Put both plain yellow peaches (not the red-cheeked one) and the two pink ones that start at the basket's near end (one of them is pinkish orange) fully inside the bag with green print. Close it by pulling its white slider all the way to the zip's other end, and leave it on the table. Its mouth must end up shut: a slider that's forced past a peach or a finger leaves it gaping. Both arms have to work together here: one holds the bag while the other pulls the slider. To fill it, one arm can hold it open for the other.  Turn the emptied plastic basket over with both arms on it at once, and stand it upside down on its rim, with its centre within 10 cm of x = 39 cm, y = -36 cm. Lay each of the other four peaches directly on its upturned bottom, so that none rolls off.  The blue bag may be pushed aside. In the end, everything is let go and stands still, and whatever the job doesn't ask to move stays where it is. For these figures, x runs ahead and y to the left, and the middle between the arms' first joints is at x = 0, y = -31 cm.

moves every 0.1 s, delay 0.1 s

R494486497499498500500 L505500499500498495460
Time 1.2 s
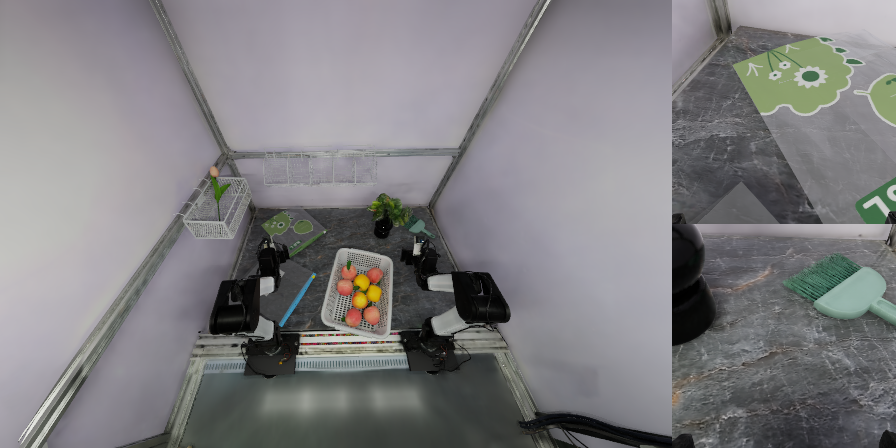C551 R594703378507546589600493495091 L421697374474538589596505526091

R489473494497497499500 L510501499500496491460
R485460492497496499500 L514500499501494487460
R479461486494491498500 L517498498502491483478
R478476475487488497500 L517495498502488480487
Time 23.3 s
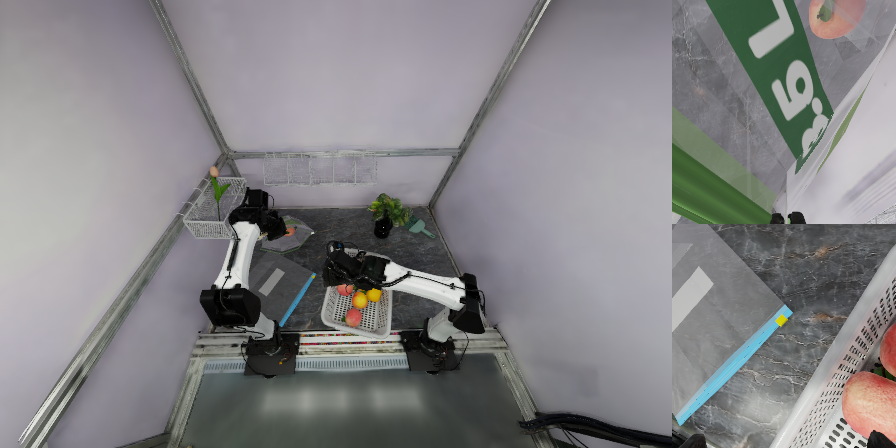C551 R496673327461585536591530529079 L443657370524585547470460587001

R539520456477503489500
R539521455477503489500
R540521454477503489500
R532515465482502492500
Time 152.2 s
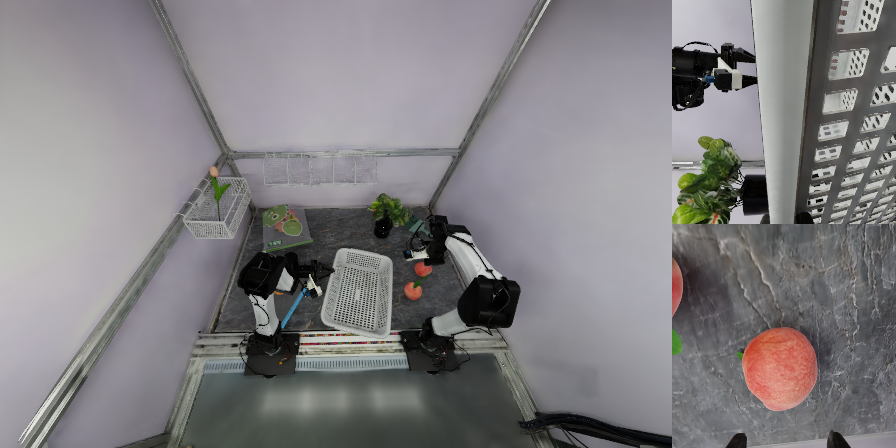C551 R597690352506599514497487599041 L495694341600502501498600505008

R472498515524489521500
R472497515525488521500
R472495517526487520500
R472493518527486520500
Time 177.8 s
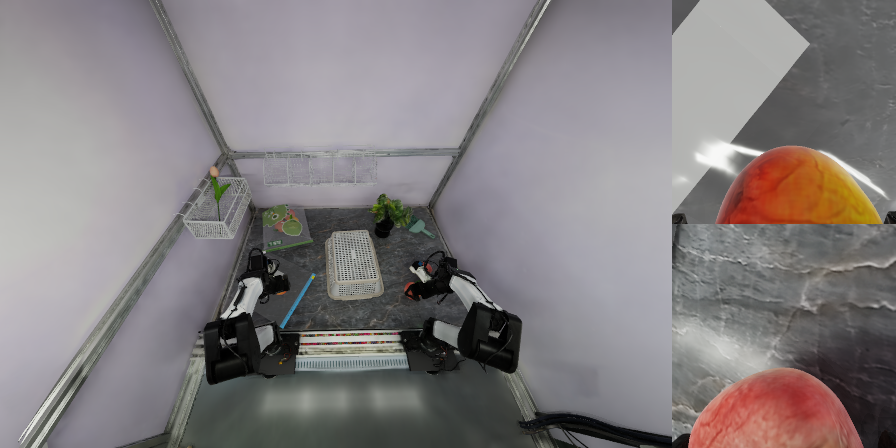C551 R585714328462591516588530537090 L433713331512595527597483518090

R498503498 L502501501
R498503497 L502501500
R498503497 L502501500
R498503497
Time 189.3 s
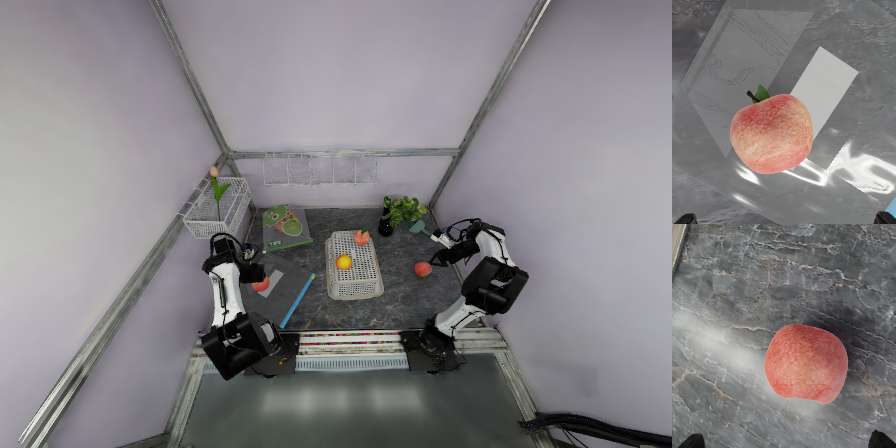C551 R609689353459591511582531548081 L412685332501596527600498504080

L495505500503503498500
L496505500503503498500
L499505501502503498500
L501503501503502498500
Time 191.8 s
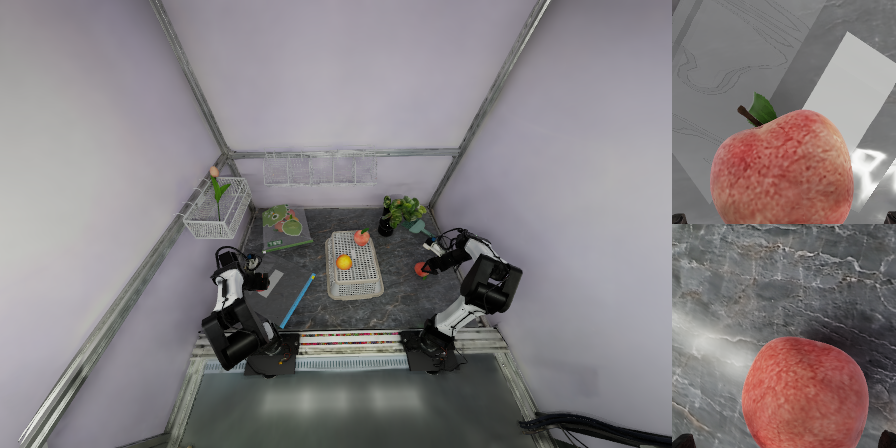C551 R606705352460591511582530549090 L411705333504596529600495501090

R498520507 L498513508
R496521506 L499515506
R496521504 L500514504
R496519504 L499513504
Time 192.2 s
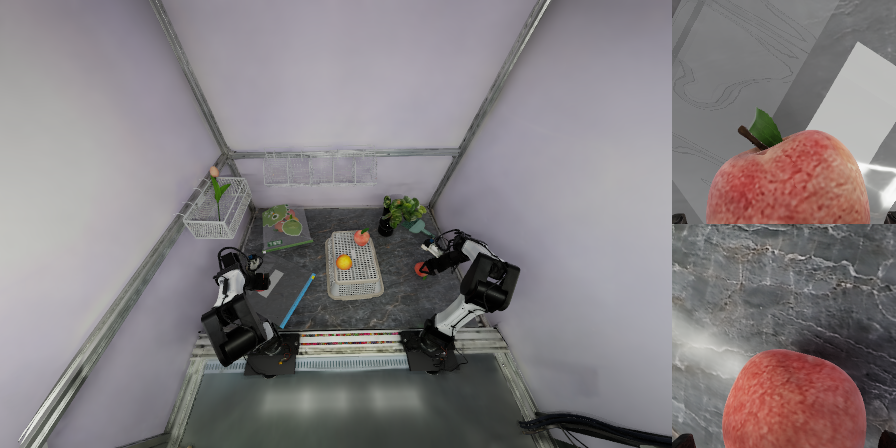C551 R606709353461591512582529549090 L410709334503595531600496501090

R496518503 L500512504
R496518503 L500513503
R496517502 L500512503
R497515502 L500509502
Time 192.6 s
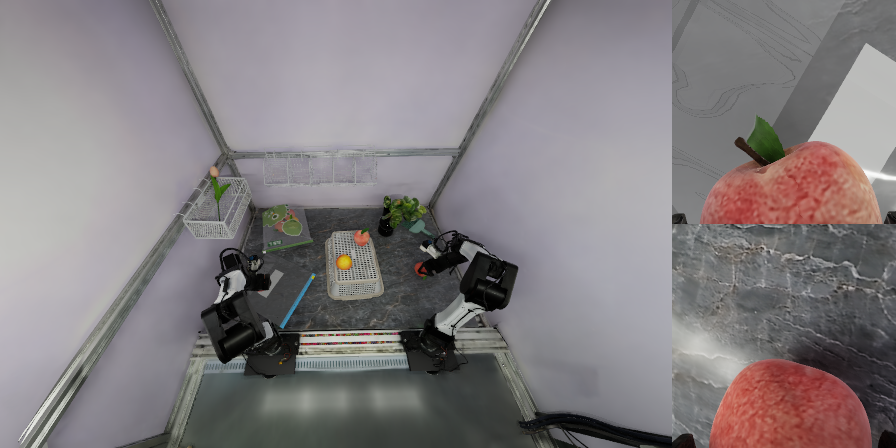C551 R605712354461591513582528549090 L410711335503595531600496501090

R497512502 L500506502
R497510502 L500505501
R497510501 L501505500
R497510500498500502500 L501505500
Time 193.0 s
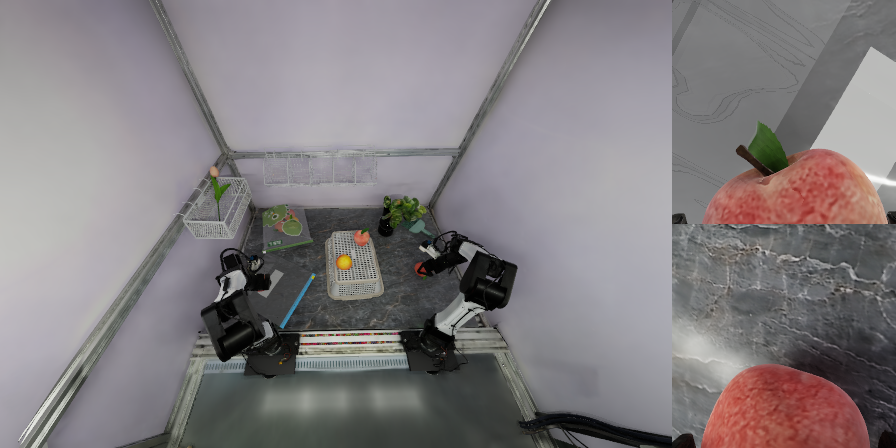C551 R605713354461591513583528549090 L410712336503595532600497501090

R497510500497500502500 L501505499
R497508500 L500503499
R498504500
hold
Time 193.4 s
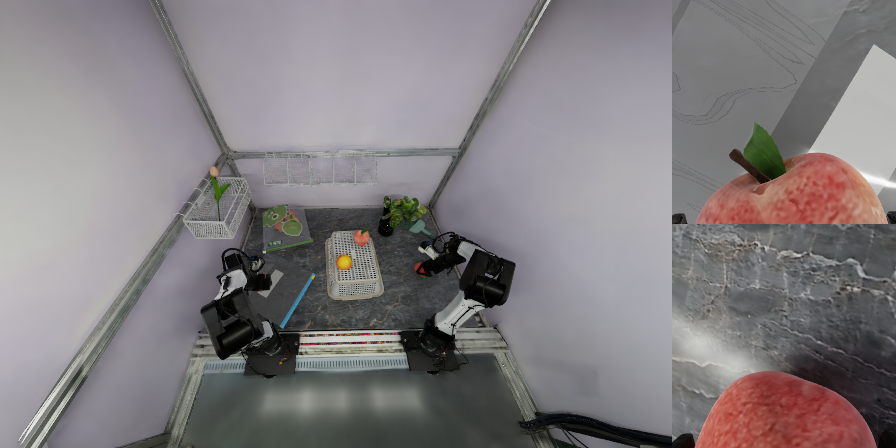C551 R604715354460591511582531548090 L410713336503595530600496502090

hold
hold
R500500500500500500462 L500500500500501500462
R500500500500500500462 L500500500500501500462
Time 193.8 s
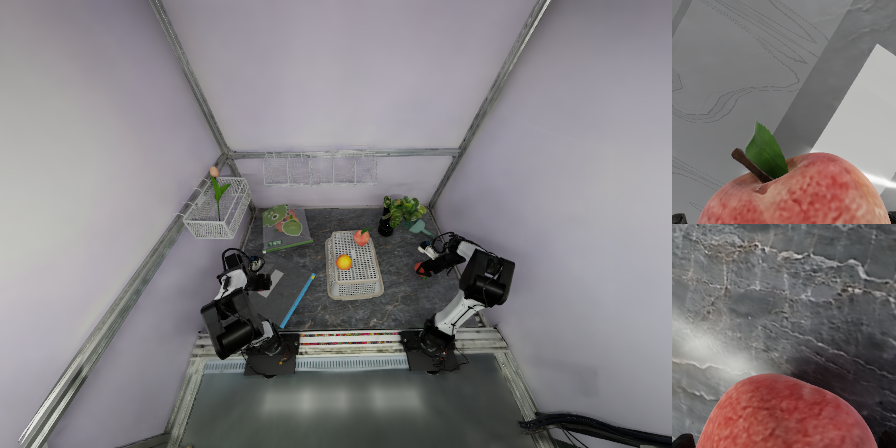C551 R604715354460591511582531548072 L410713336502595530600497502074

R500500500500500500480 L500500500500501500479
R501500500500500500484 L500500500500500500481
R500500500500500500484 L500500500500500500481
R500500500500500500484 L500500500500500500481
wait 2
R503478498 L499478497
R506456496 L499456493
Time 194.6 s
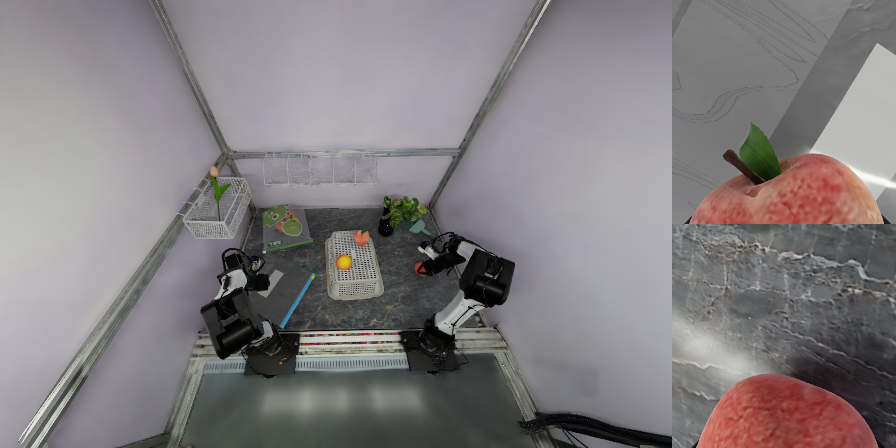C551 R604715354459591510582531548069 L410713335503596529600496502072

R493444496501498499490 L501435493
R479441494502497499490 L502424493502502501490
R467455489500496499490 L516438493500504500490
R460470489498496501490 L528455493497505498490
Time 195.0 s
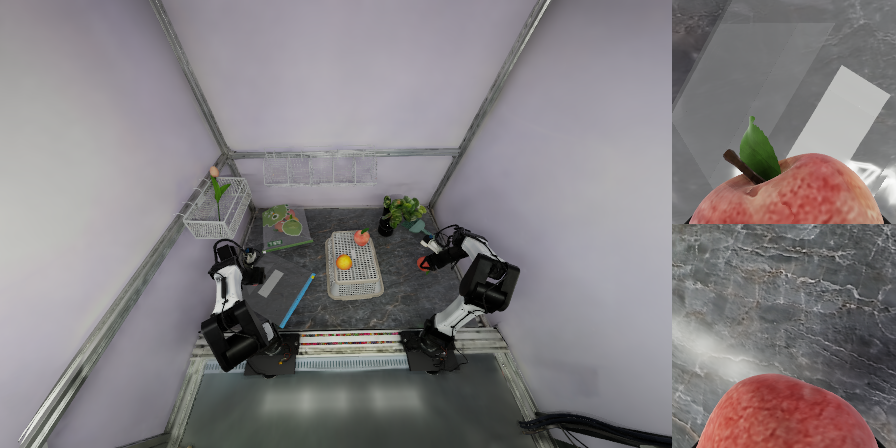C551 R602702355460591512581529550069 L409695336500594533600499501072

R470482492497498501490 L529474493495505497490
R471484494 L531481500496504497490
R468482494499500500490 L531484506498503499490
R461479494501499499490 L536485513500504500490
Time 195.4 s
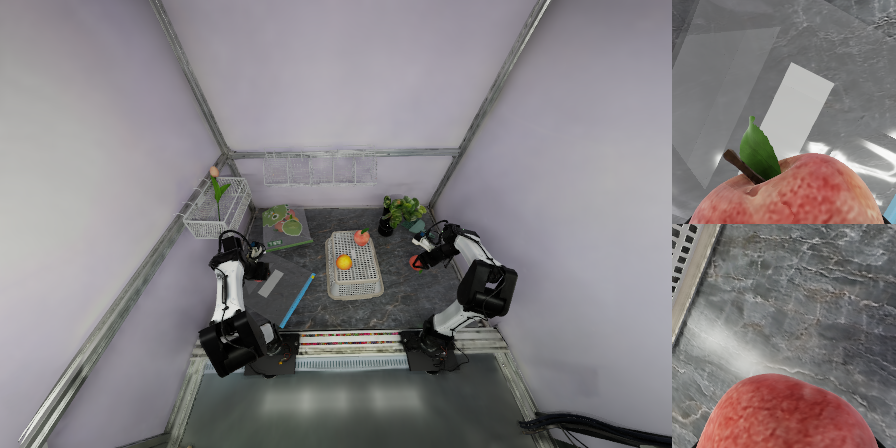C551 R591697354459591508579531553069 L419687337505595530600497493072

R458479493501499499490 L536487516501504500490
R460481493500500500490 L534488518501503500490
R462483494499501500490 L533489519501503500490
R463484495499501499490 L533488521501503500490
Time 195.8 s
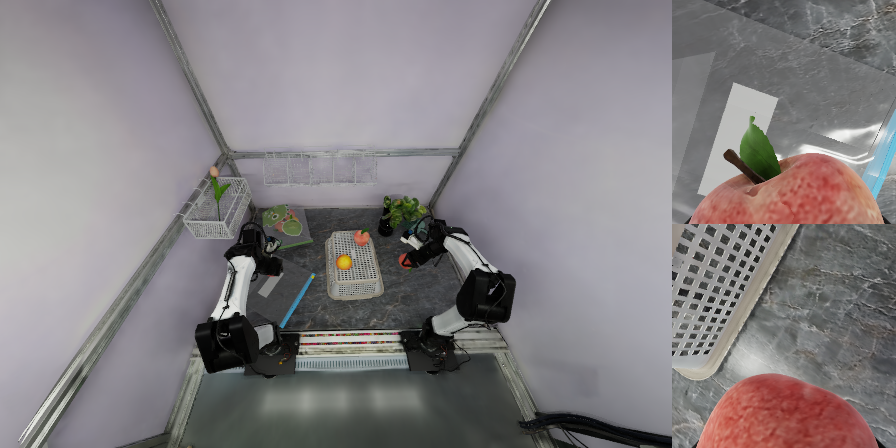C551 R575691352458591506575531558069 L434685342509596527598496481072

R462482497500500499490 L533487522502503500490
R463479500 L533487523503502501490
R464476502503501498490 L533488523503503501490
R465476503504501498490 L534488524503503500490
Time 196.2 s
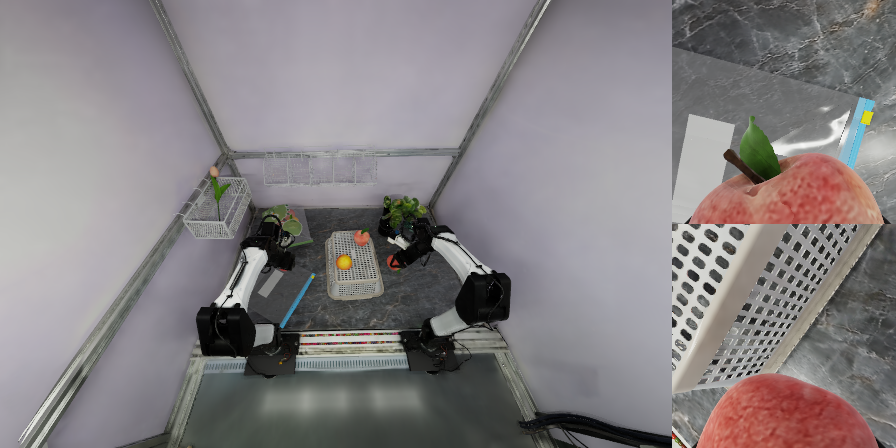C551 R562689350457590501573534560069 L445683347511596526596496473072

R465476503505501498490 L534487525503503500490
R466477504504501498490 L534487525503503500490
R466478504504501497490 L535488524503504500490
R465480505503501497490 L535488524503504500490
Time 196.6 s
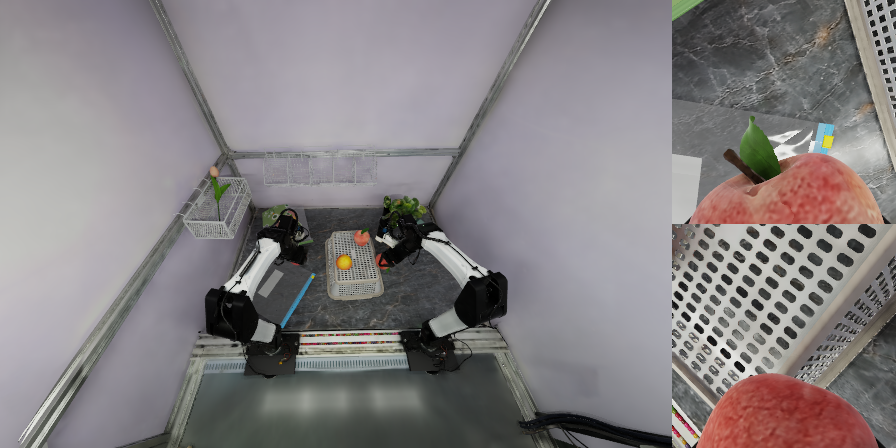C551 R546682349457590500570533563069 L459682354513596525594496465072

R465484505502501497490 L535489523503504500490
R468498505502502497490 L536488523503505500490
R471509506502502497490 L536488522502505500490
R481519508503503497490 L533489521502505500490
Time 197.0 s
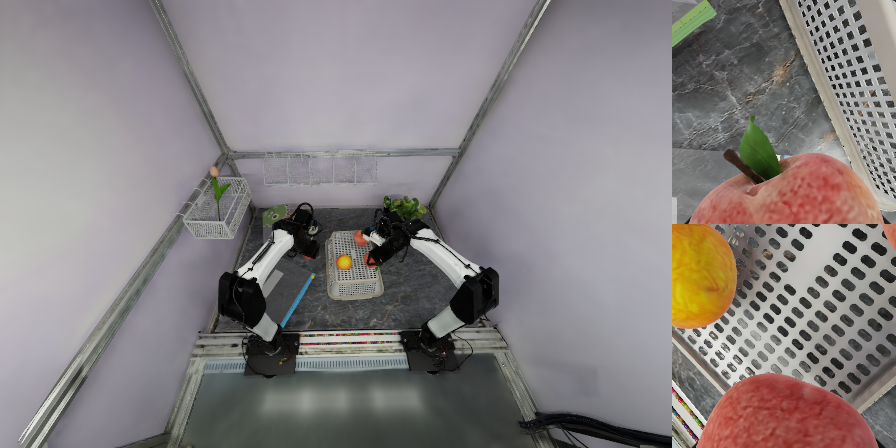C551 R535680347457590498568534565069 L470680360515596525591497458072

R489523511504504498490 L528491517501504500490
R496523512505504498490 L522493513
R498513513506503499490 L513493508500501500490
R498505513507502499490 L510493507500501500490
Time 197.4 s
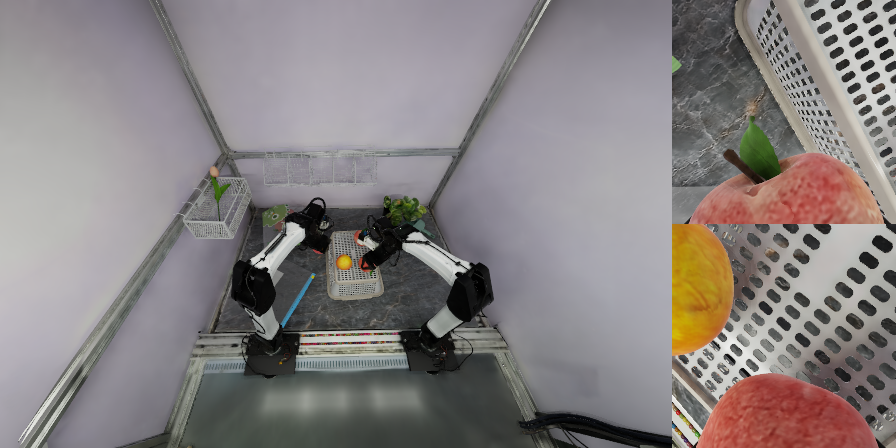C551 R531688347459591497570534563069 L481679366517595525588496452072

R499500512506501499490 L509493506
R500501510505501499490 L511493507501501500490
R501501508504501498490 L510495506
R501500508505501498490 L508495506501501501490
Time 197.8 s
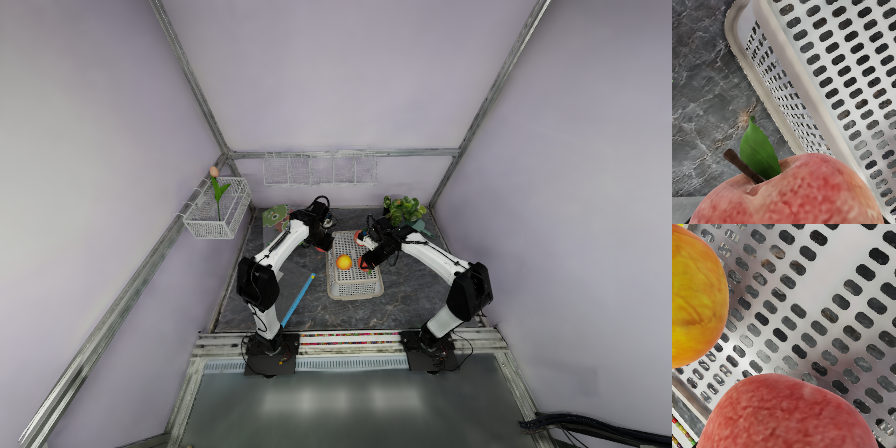C551 R530688348458591499570533564069 L484678368518595524587496450072

R501500507504501498490 L508495506
R501500505503501499490 L508494506501501500490
R501500503 L508495506
L504495505
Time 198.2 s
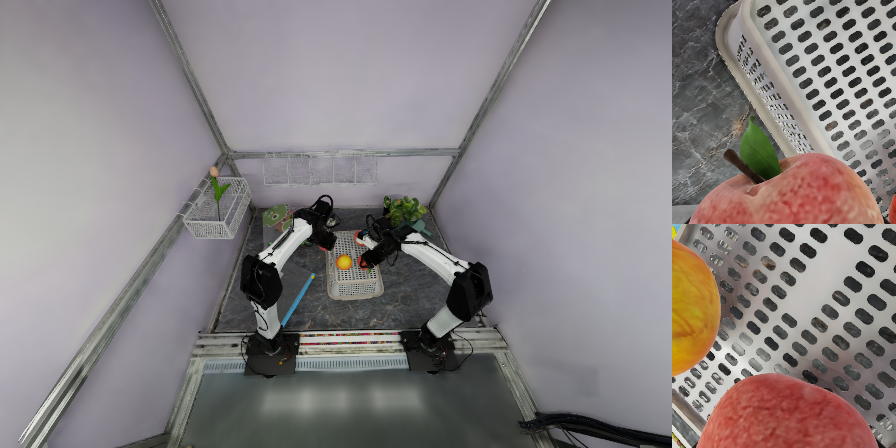C551 R530688350459591502570530564069 L486678369518595524586497449072

L502495504
L501496502
L501495502
L501496502
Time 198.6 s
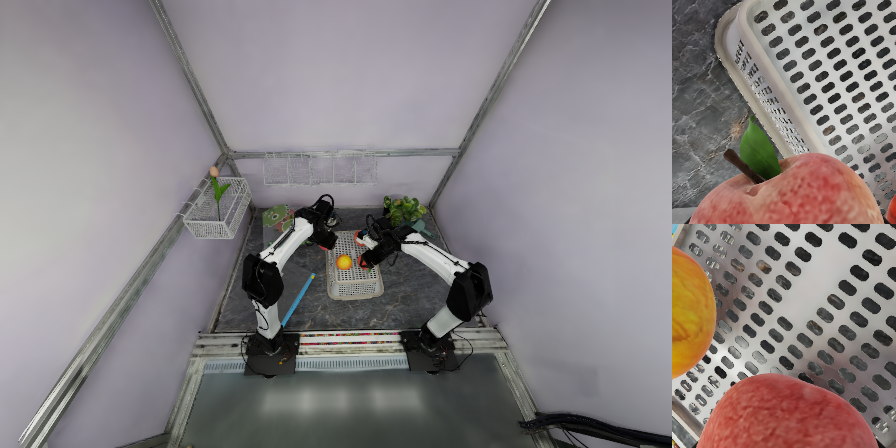C551 R530688350459591503571530564069 L487678369518595524586497449072

L501495502
L501496502
L500498502
hold
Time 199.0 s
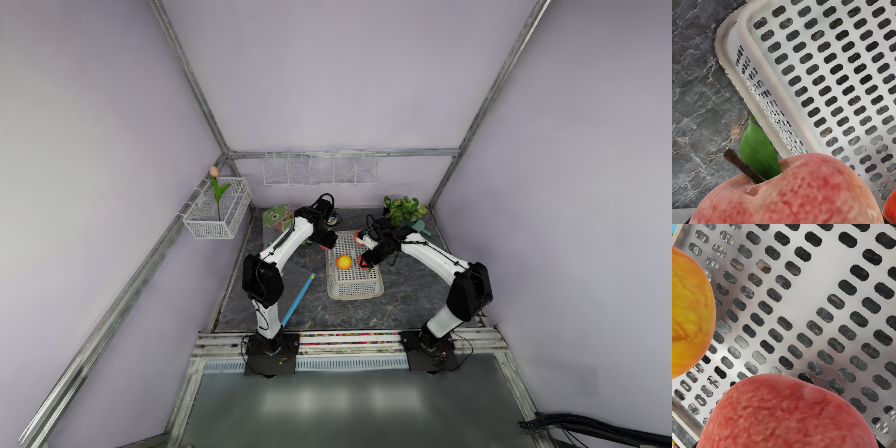C551 R530688350459591503571530564069 L487677370518595525586497449072

hold
hold
hold
hold
R504485499500500500516 L511498505500502500490
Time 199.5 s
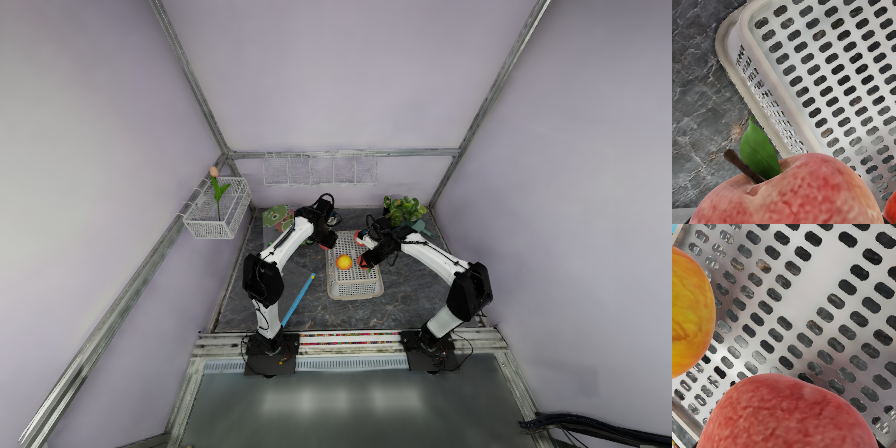C551 R530688350459591503571530564069 L487677370518595524586497449072

R508470498500500500516 L521497510500505500490
R508465498500500500512 L524497511500505500490
R514458499504500501500 L526500510499506501490
R524459497506501500500 L526501509498507501490
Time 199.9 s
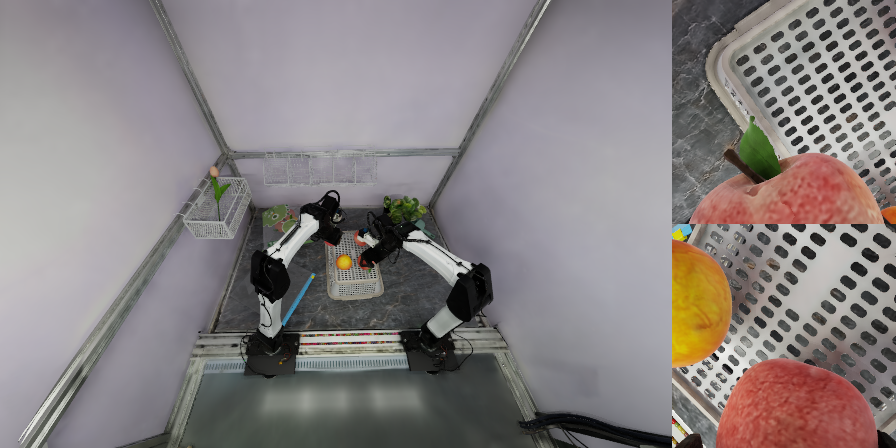C551 R532681350460591502571530564083 L494676374519595525584497446072

R523467496505501499500 L522500508499506501490
R527476496508501498500 L520512506498506501490
R529486496511501498500 L519521505498506501490
R535496496512502497500 L515530506499505501490
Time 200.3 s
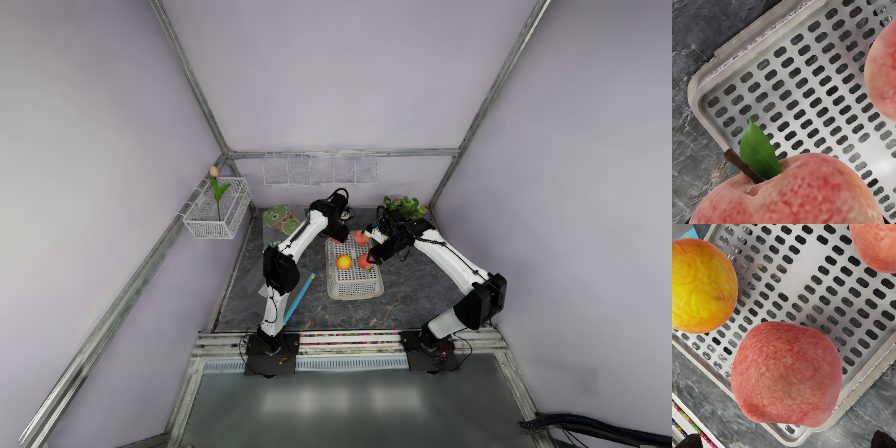C551 R539673348460591509573526563083 L502678377520595523582497442072

R537500497514503497500 L512535506500504500490
R535502502516503497500 L507525505
R534503505517503498500 L504514504
R533503508518503498500 L504503505502502499490
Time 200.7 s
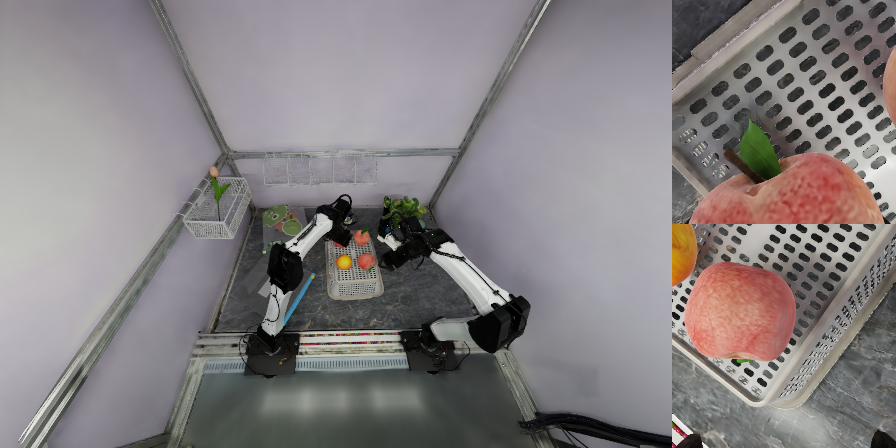C551 R550675344463591518577519561083 L504686378519596521581497441072

R533503510519503498500 L503503503
R531504512519502499500 L502503501
R531505514519502500500 L502503501
R530506516518502501500 L501503501
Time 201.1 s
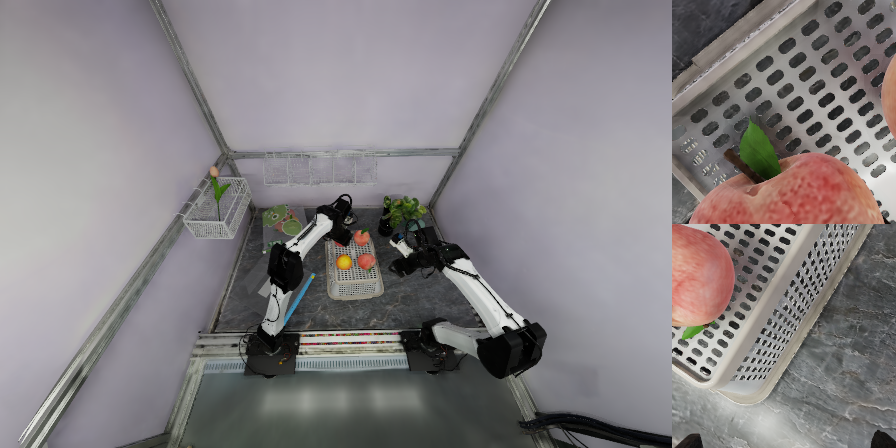C551 R562679343465588532581511558083 L504686379519596522581497441072

R527506517518501502500 L501503500
R524507518519499503500 L501502500
R522507519519498504500 L500503499
R520507521519498505500 L500503498
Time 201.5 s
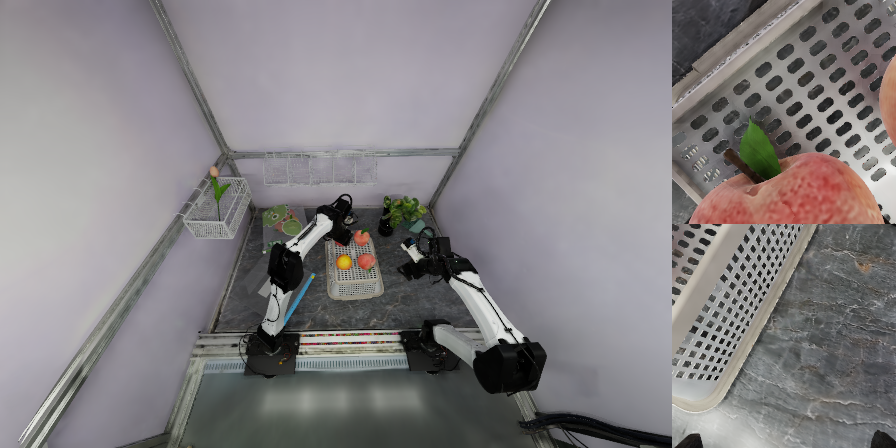C551 R574686345467583546585505552083 L505686379520595523580498440072

R519506523519498506500 L500502498
R518506524520497506500
R518505525520497506500
R517505527520496506500
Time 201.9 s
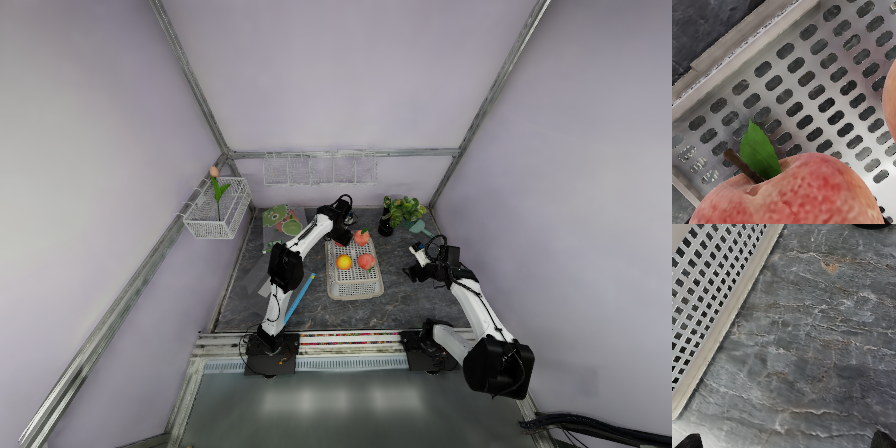C551 R581692348465576555587505549083 L505686379520595522580498440072

R517506528520496506500
R517506530521495506500
R517505531522495506500
R516503534523495506500
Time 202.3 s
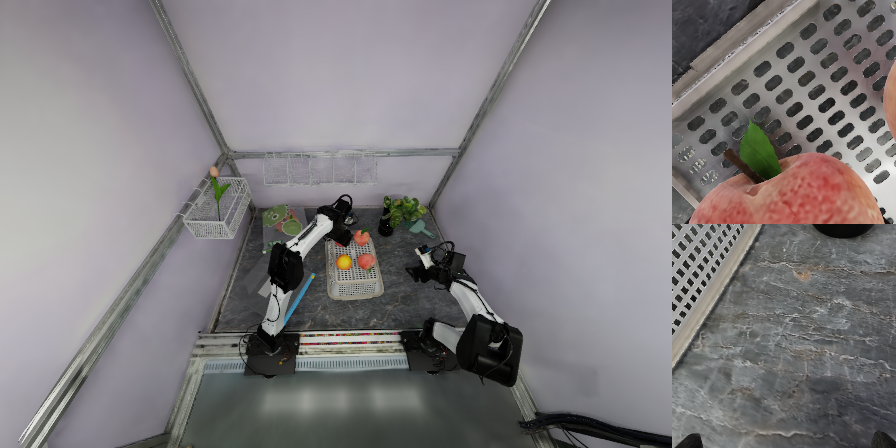C551 R588701354460566564588507547083 L505687379520595522580498440072

R515501535523494506500
R513499537524494506500
R513498538524494506500
R511497538524493506500
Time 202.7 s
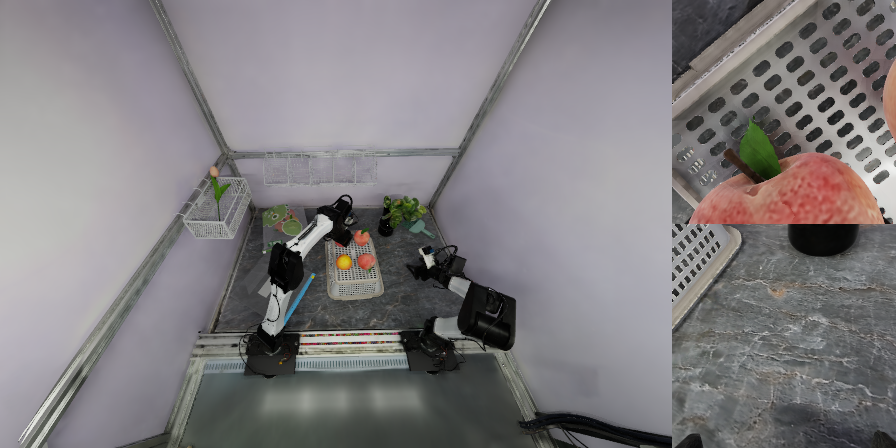C551 R593707360455556570587509549083 L505687379520595522580498440072

R511495539524493506500
R510492538524493505500
R510487537523494504500
R509483534521494502500
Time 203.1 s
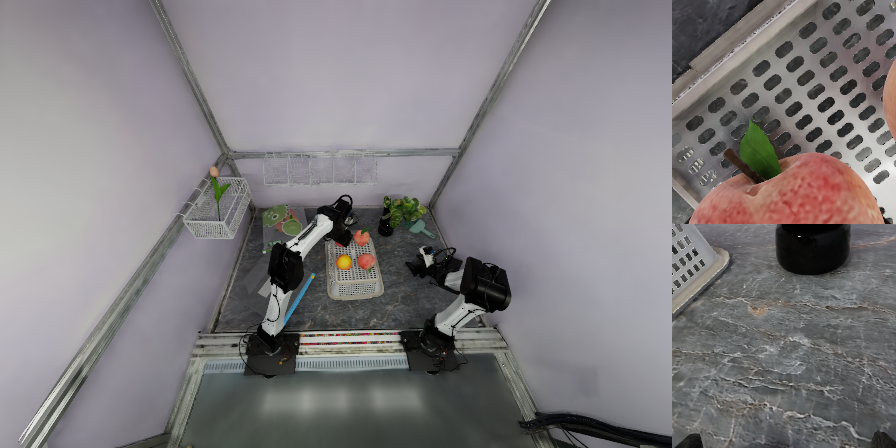C551 R595713370447541575584510554083 L505687379520595522580498440072

R507481525517495500500
R505485520514496501500
R504490516512496501500
R504495514510496502500
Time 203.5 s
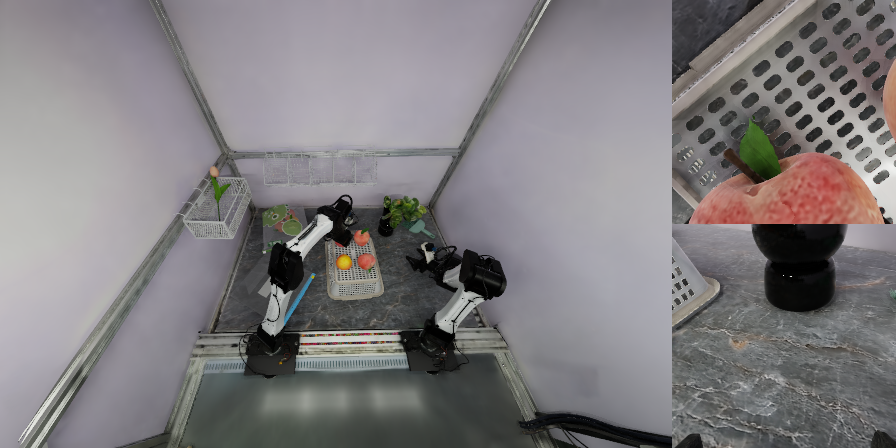C551 R596711376445531577582505557083 L505687379520595522580498440072

R503496514509497502500
R503494513509497501500
R503495513508497501500
R503496512508497501500
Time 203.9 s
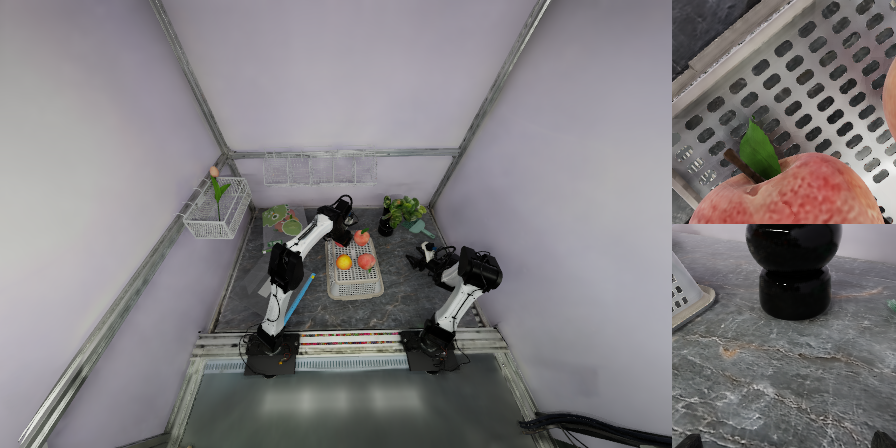C551 R597712379443526578582505558083 L505687379520596522580498440072

R502496509506497501500
R501496506505497500500
R500495504504497500500
R501495504504498499500
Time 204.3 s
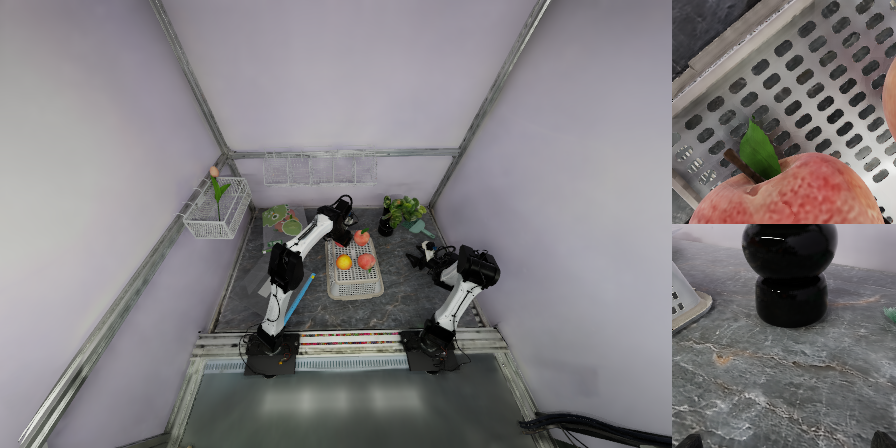C551 R597712381442523578581504559083 L505687379520596522580498440072

R501497503504498499500
R501497503503498499500
R501498503
hold
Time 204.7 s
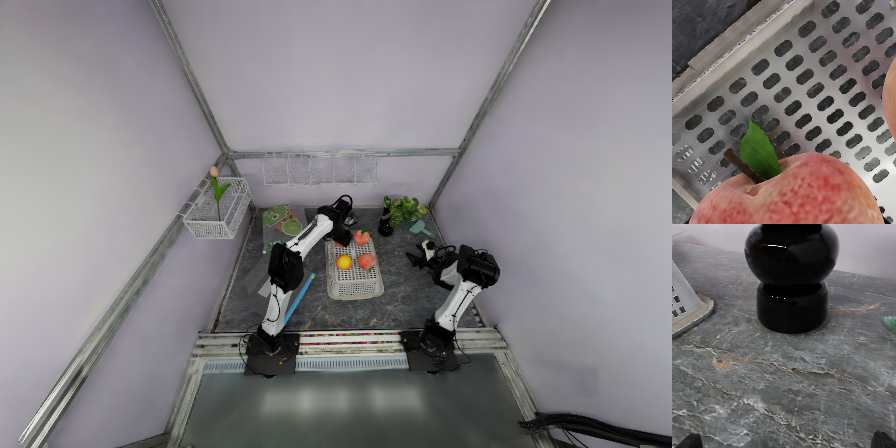C551 R598711381441522578580502560083 L505687379520596522580498440072

hold
hold
hold
hold
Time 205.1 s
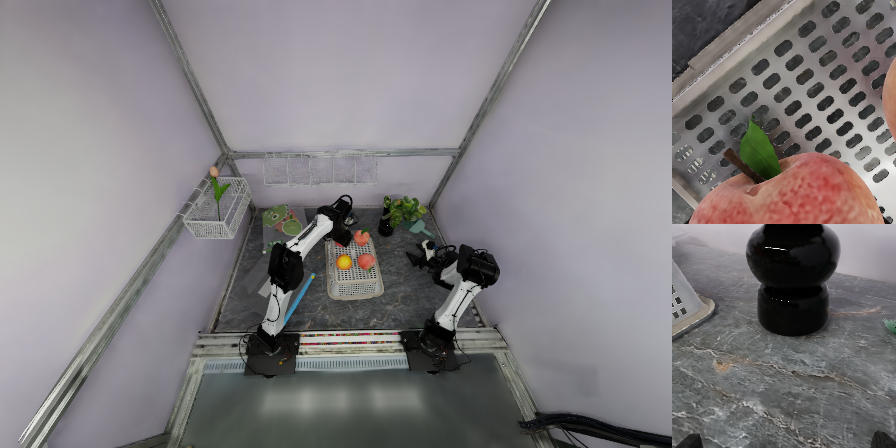C551 R597711381440521577579502561083 L505687379520596522580498440072

hold
R501501500500501500460 L500499500501500500516
R501500500500501500460 L500499500501500500516
R500501500500501500460 L500499500500500500513
R500500500500501500460 L501495503
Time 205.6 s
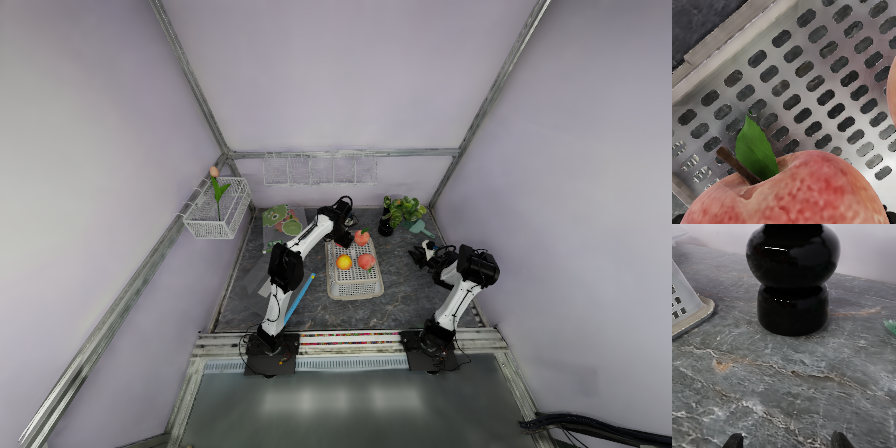C551 R597711381440521577579502561039 L505688378519596520579497439086

R500501500500501500466 L501494505
R500501499499501500489 L501494505503500498500
L501494506503500498500
L502494505
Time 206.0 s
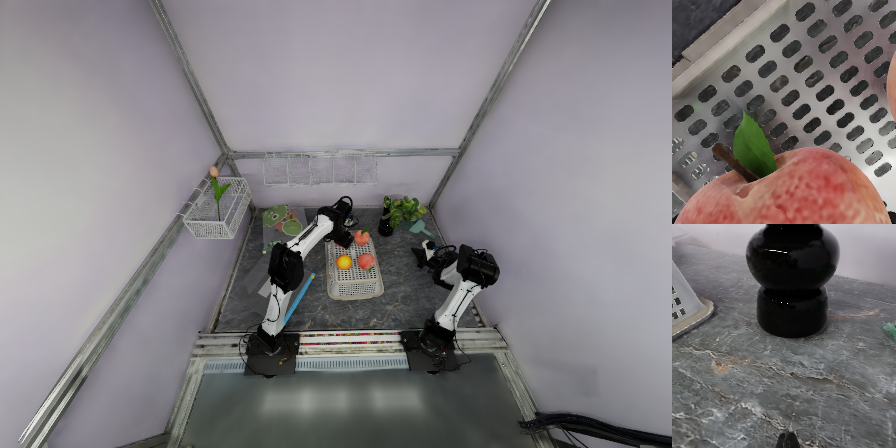C551 R598711382440521578579501561000 L505688378519596520579497439086

L502495504
R497502513499498500500 L501496503
R493502527498495499500 L501496503
R491502537498493499500 L499482500
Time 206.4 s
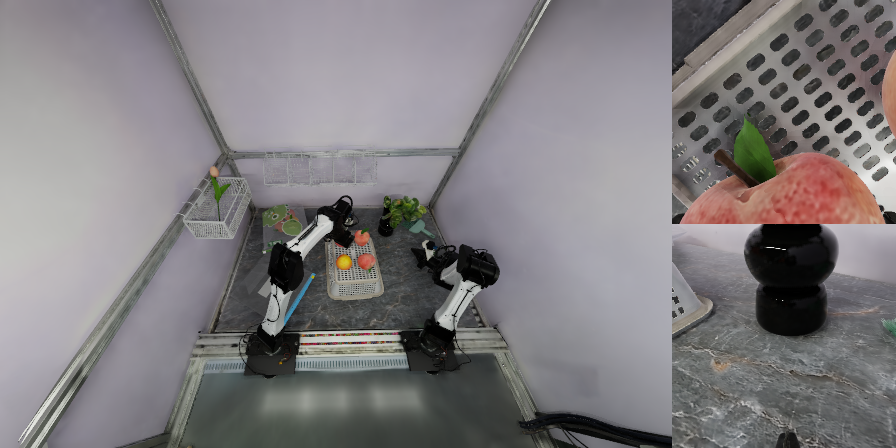C551 R598711384440521578579501561000 L505687379520596522579497439086

R487504539497493499500 L497469497
R488507527496494499500 L496468495
R489510525495495499500 L491470490497500502500
R489509527496494499500 L487474485495500504500
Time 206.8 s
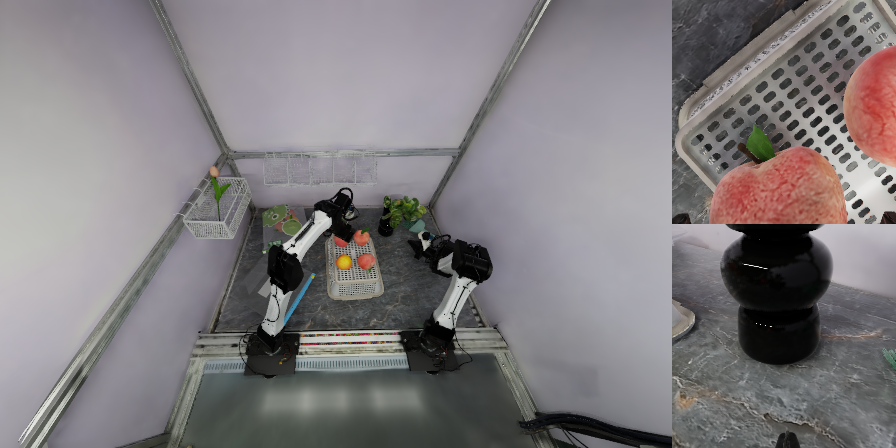C551 R596710394436522574576501565000 L506675380523593527579498439086

R489507526497495499500 L487481485494500504500
R487507528497494499500 L480490480493500505500
R486507530497493499500 L473500474491500506500
R486507535497493498500 L466505469491500506500
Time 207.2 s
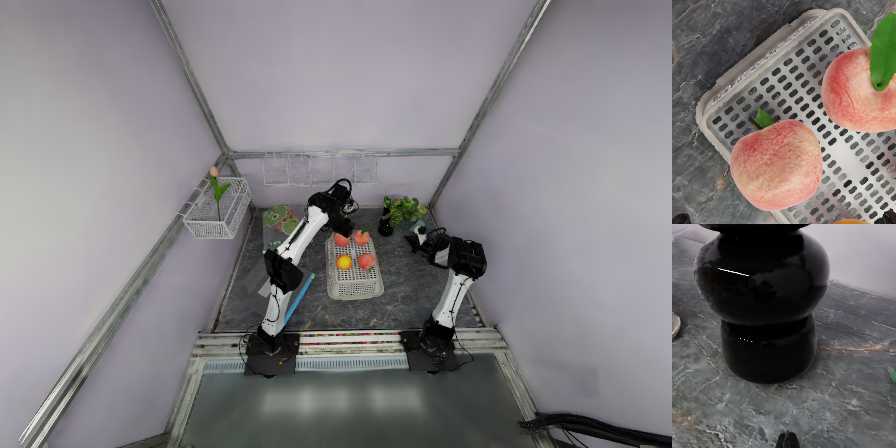C551 R593712405432524570572501569000 L503664376524593527579498439086

R485507535497493498500 L463501468494500504500
R484508532497493499500 L463501469496500503500
R485509531496494499500 L467503473498500502500
R486509528496494499500 L472507478
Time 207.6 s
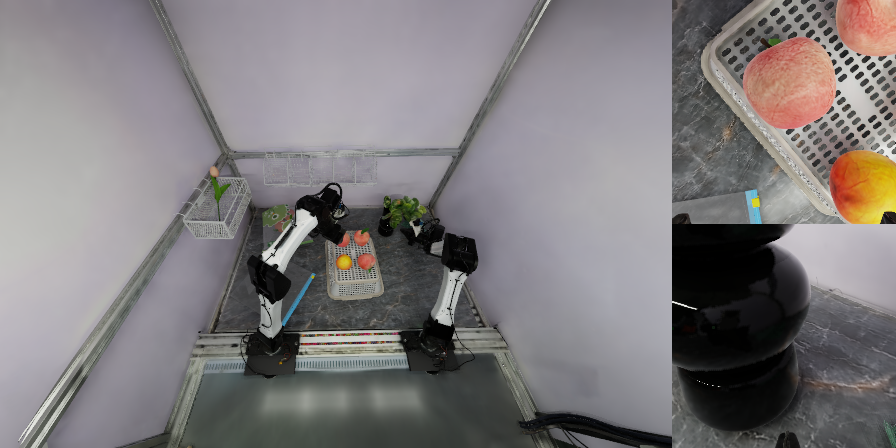C551 R590712415429525566568500573000 L492662366521595524580498440086

R486508524497494499500 L476509483498501502500
R487507520498495499500 L480509487
R490507512498496500500 L487510493497501501500
R492506505498497500500 L489511493497501501500
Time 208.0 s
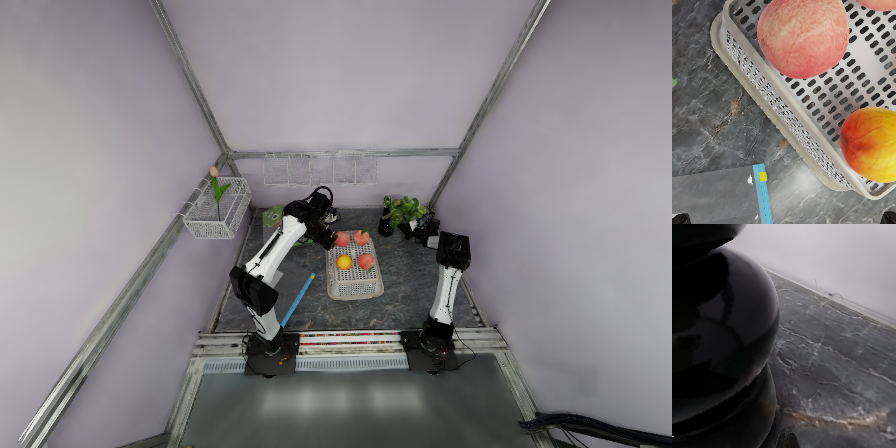C551 R587713424427527562565501576000 L484660359521594525580498440086

R494504501 L490511493497501501500
R494502501 L489512492496501502500
R495501501 L489510493497500502500
R495500502 L490509493497500502500
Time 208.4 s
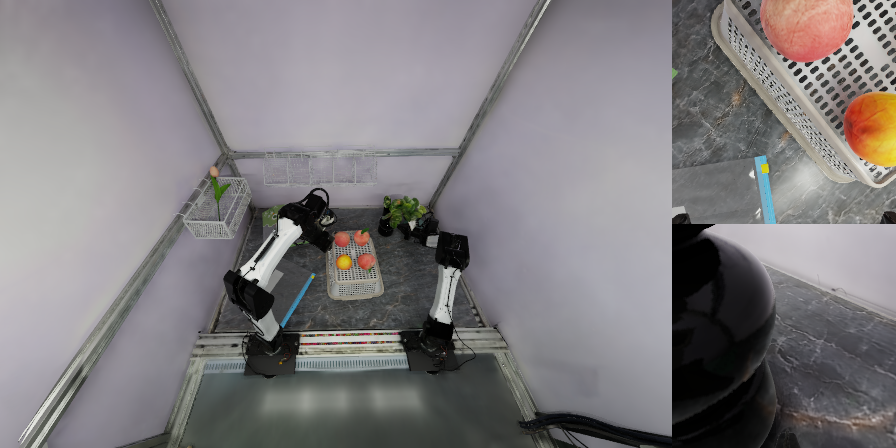C551 R587714424426528562565503576000 L482660358522594525579498439086

R495500501 L490511492496500502500
R495500501 L490511493497500502500
R496501499 L491511494496500502500
L493511496496500502500
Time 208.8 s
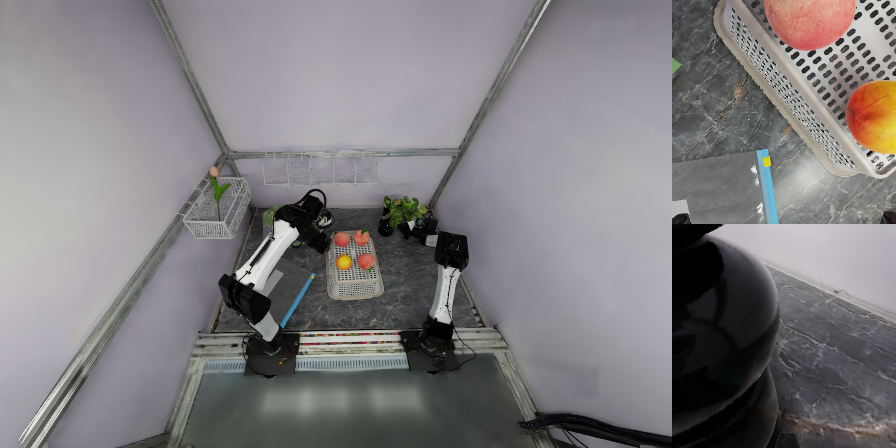C551 R586714424426528561564502577000 L480660356522594525579498439086

L495511498496500502500
L496512498496500502500
L496512498496500502500
L496512498496500502500
L497511498496500502500
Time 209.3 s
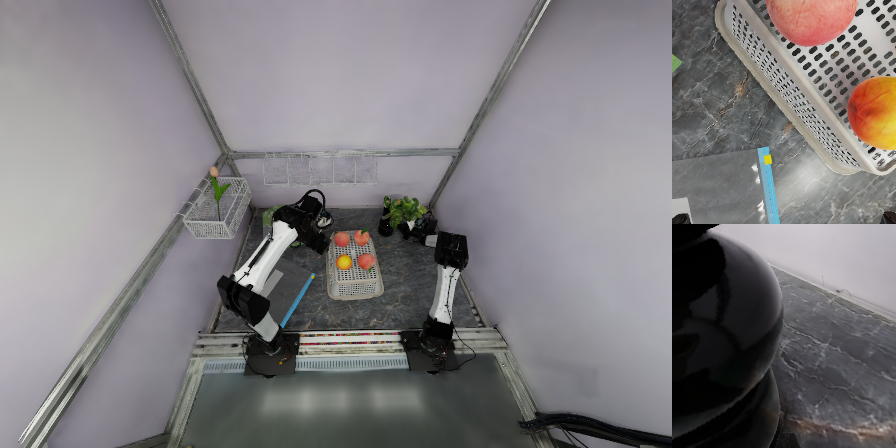C551 R586715424426528561564502577000 L479660355522594525579498439086

L497509499497500502500
L499507500
L499506500
L499505500
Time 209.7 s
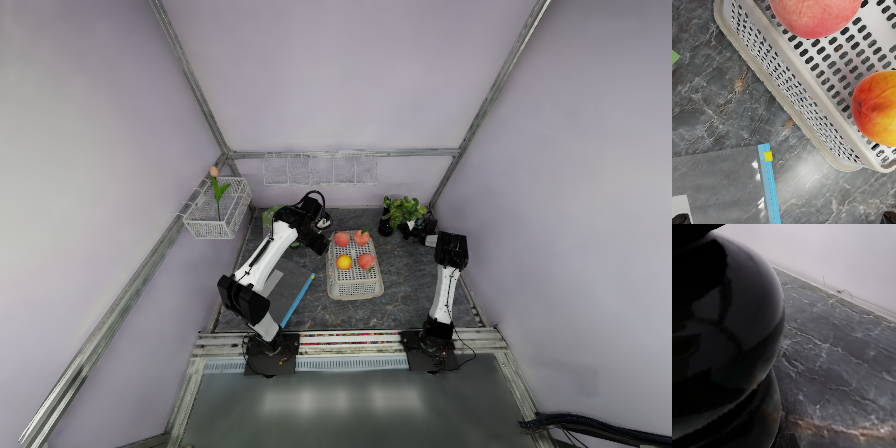C551 R585714424425528560563502577000 L479661355521595524579498439086

L499504500
L500504500
L500503501
L500503501
L500503500
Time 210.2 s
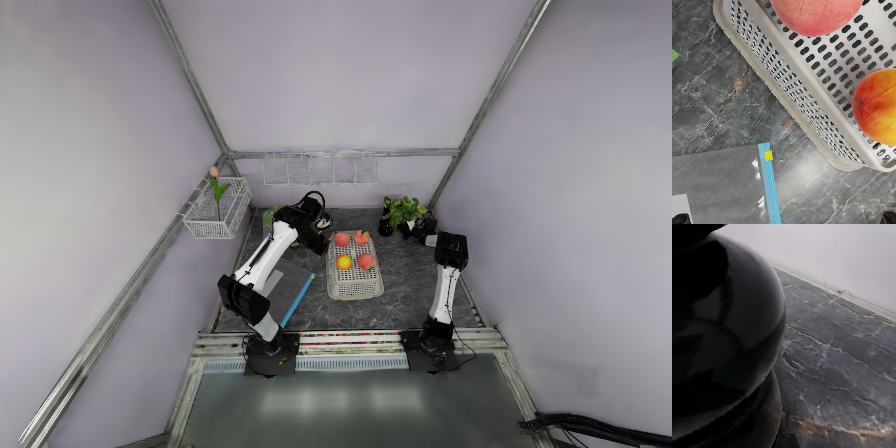C551 R585714424425528560563502577000 L479662355521595523579498439086

hold
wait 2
R497500500
R495500499
R494500499
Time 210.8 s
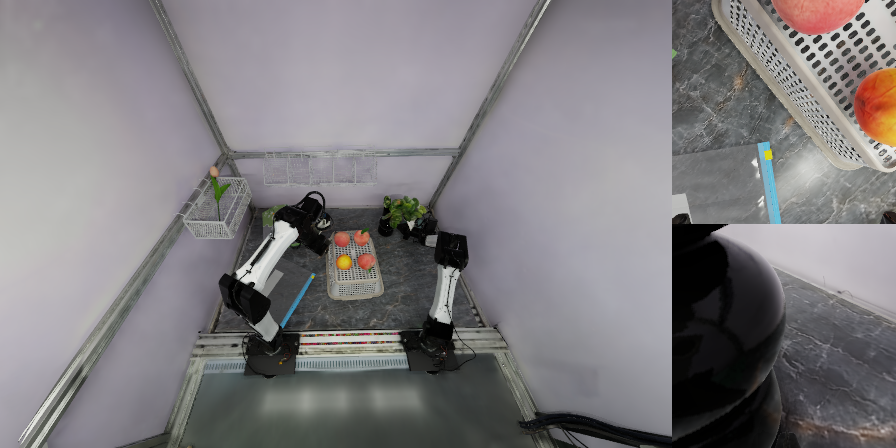C551 R585714424425528560563502577000 L479663355520595522579497439086

R492501497499501500500
R491500495499503500500
R492499494499504500500
R494494496501506499500
